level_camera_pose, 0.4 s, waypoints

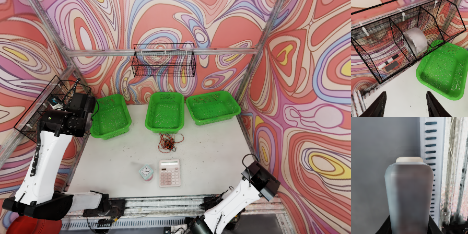R 48 817 12, -14 99 3, 5 -2 100, 34. L -449 487 380, -70 54 47, 56 1 83, 54. Camera 881, -1 77 64, 100 1 0
R512704253486599503505498600034 L388622345430554547556501583054

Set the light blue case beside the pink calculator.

R507692264485599505529499596022 L388622345430554547556502583054
